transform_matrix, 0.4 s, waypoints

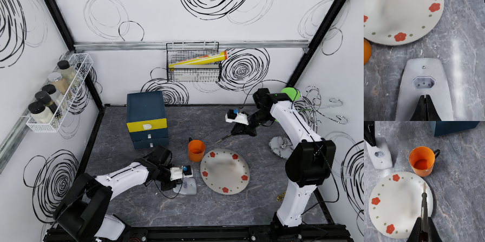R 381 -173 208, 4 59 -80, 100 -8 -1, 9. L 209 74 73, 4 -61 -79, -100 -4 -1, 5. Camera -119 74 886, 64 -1 -77, -1 -100 1
right matrix: 0.067 0.997 0.037 0.381 0.801 -0.076 0.594 -0.173 0.595 -0.011 -0.804 0.208; gripper: 0.009
left matrix: 0.027 -0.999 0.037 0.209 -0.788 -0.044 -0.614 0.074 0.615 -0.012 -0.788 0.073; gripper: 0.005

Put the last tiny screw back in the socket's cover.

right matrix: 0.067 0.997 0.036 0.381 0.800 -0.076 0.595 -0.173 0.596 -0.011 -0.803 0.208; gripper: 0.000
left matrix: 0.023 -0.999 0.038 0.210 -0.788 -0.041 -0.614 0.077 0.615 -0.016 -0.789 0.066; gripper: 0.002
